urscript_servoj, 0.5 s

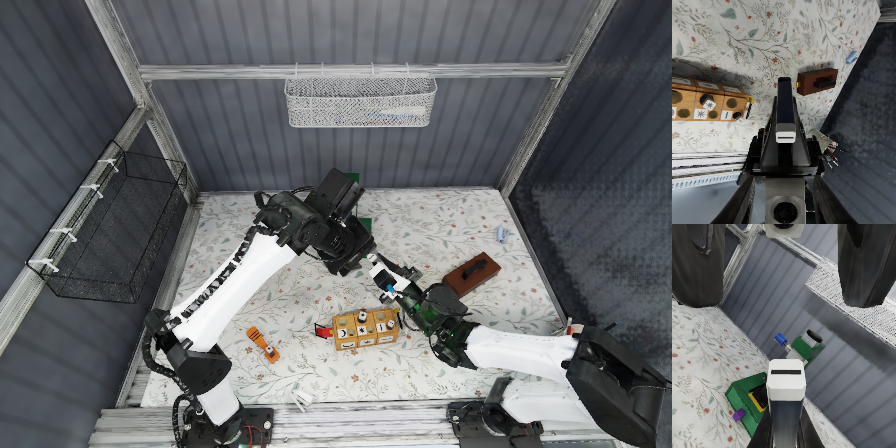R joints 48 74 24 55 15 -36, 289 -48 244, 84 54 7, 41 -71 57, 17. L joints -46 99 118 -75 13 -78, 250 -9 317, 21 -54 -82, 41 -71 57, 40. Camera -122 54 880, 63 -1 -77, -2 -100 -1
servoj([0.8304, 1.2877, 0.4171, 0.9572, 0.2667, -0.6364]) # right
rq_move(209) # right
servoj([-0.8026, 1.7221, 2.0529, -1.3175, 0.2218, -1.3680]) # left
rq_move(145) # left

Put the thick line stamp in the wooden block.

servoj([0.8341, 1.2870, 0.4172, 0.9630, 0.2752, -0.6365]) # right
rq_move(252) # right
servoj([-0.7932, 1.7420, 2.0207, -1.2651, 0.2295, -1.3605]) # left
rq_move(144) # left
